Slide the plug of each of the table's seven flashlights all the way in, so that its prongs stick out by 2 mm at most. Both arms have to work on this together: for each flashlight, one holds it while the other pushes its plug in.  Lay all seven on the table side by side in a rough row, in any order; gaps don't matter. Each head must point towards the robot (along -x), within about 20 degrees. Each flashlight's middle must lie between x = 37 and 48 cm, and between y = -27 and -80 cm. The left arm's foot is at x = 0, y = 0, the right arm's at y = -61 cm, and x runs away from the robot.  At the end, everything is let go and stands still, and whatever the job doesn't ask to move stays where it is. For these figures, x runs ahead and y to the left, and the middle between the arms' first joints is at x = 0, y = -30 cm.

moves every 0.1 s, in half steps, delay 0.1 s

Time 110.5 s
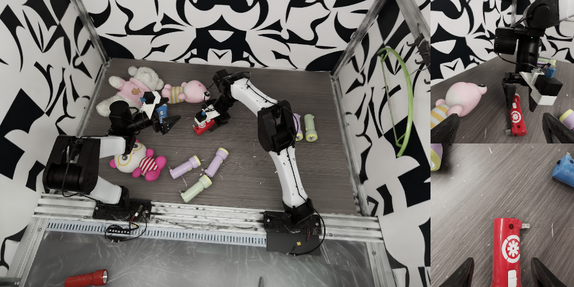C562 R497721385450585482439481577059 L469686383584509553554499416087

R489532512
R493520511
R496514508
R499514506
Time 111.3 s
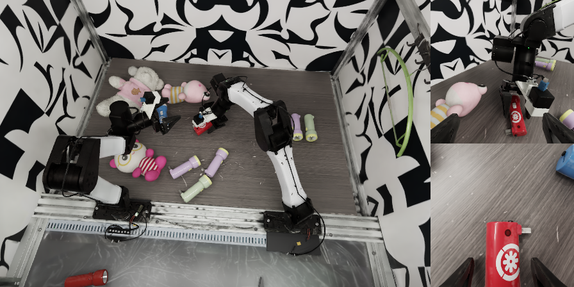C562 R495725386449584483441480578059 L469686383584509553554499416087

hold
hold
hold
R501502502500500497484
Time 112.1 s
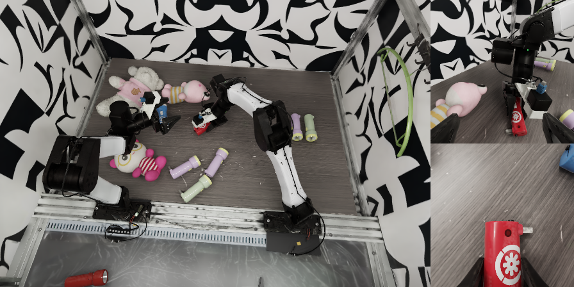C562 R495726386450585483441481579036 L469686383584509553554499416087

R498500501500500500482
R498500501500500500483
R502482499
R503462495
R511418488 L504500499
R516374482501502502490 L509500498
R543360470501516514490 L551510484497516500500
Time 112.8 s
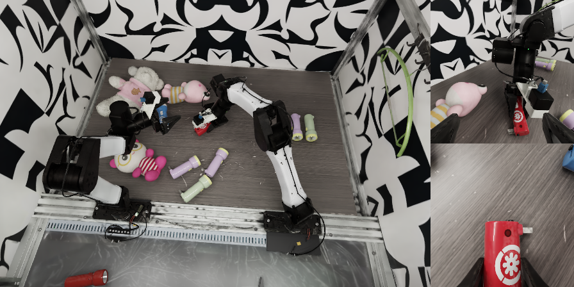C562 R496724385452586480441485579036 L469686383584509554554499416087

R570356459500532526490 L593520468493528501500
R601374446496552539490 L639532452487542500500
R616394462496566549490 L655534446486548501500
R609416473497570554490 L651532451486546499500
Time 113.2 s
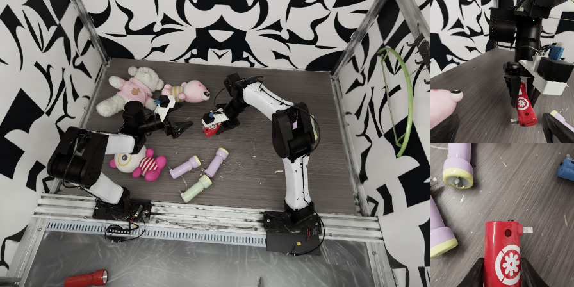C562 R512710373442580487460487591036 L489691376593512534535495406087

R590422481500566554490 L641530455486542499500
R550428495507546546490 L597520467489528499500
R522432505510530538490 L561510476492518499500
R499440514513514528490 L524502488496508498500
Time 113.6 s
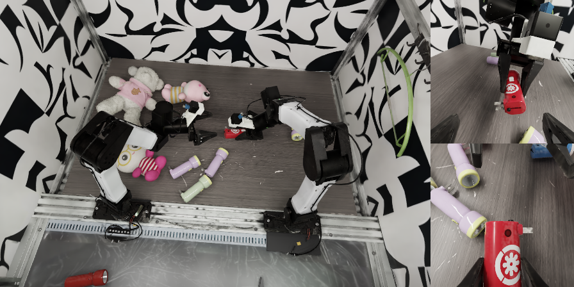C562 R527705368428570504492487599036 L508695370598514514516490402087

R494452512511506520490 L507502496
R495458509510502515490 L502506496
R498460507510500512490 L500504497
R498460507510500512490 L500504497
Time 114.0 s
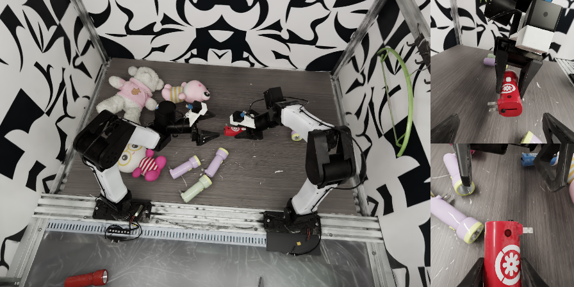C562 R526704369426567505495487599036 L509694371598513514515490402087

R499462506510500512490 L500504497
R499466506510500510490 L499504496
R498474504508500506490 L499502496
R497488500
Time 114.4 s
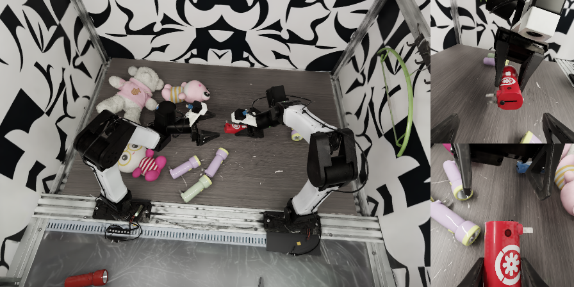C562 R526699369423563509496482598036 L509695370598513514515489402087

L502502496
L500502497
R502504499
R502504499
R502504499
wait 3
L514504499496500501500
L528504500490500500500
L552506504487500500500
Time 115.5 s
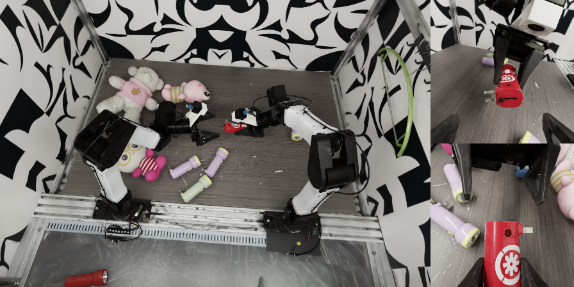C562 R526699369423563509496482598036 L510695369598513512514487402087

L567504510487498500500
L555504514492496499500
L535504515494494499500
L515500509497492500485
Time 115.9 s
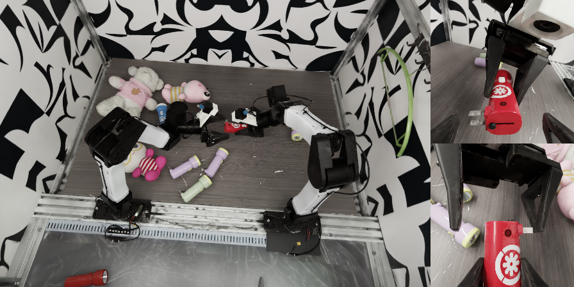C562 R526699369423563509496482598036 L519697369599514509511481402087

L508494501500494500485
L507490499502496499460
L506490501502496499460
L503488503502496499460
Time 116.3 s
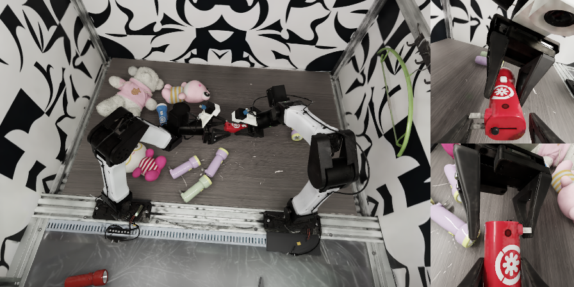C562 R526699369423563509496482598036 L520698369598514510513480403048

L500490503502496499480
L499490506502496499482
L498490507502496499482
L499490506502496499482
L498490504
L498490504
L498490504
L498490504
L498490504
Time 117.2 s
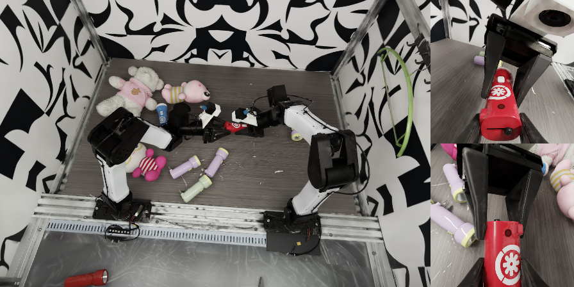C562 R526699369423563509497482598036 L520697369598515510512480403036

L499492506
L501492504
L501492504
L501492504
L501492504
L501492504
L501492504
L501492504
L501492504
L501494504
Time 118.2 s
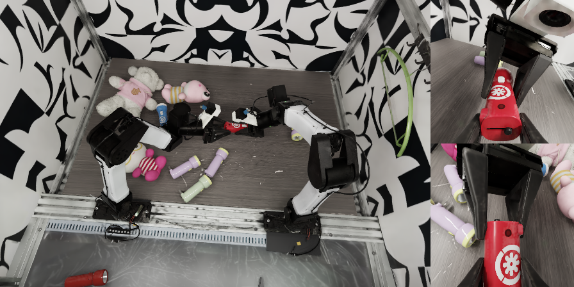C562 R526699369422562509496482598036 L520697369598515510513480403036

L500494503
L501494502
L501494502
L501494502
L500494503
L500494503
L501494502
L501494502
L501494502502500499540
L501494502502500499540
L477496493502504499540
